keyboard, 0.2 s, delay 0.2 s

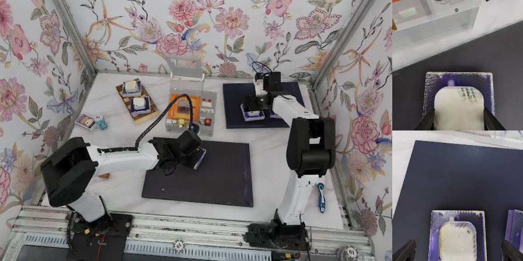R 260 766 648, -7 79 61, 99 -1 13, 93. L -18 789 417, 29 80 52, 89 -2 -46, 51. Camera 865, 0 83 55, 100 -1 0

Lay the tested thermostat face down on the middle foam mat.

R> f6 k1 x17 L> f3 x15
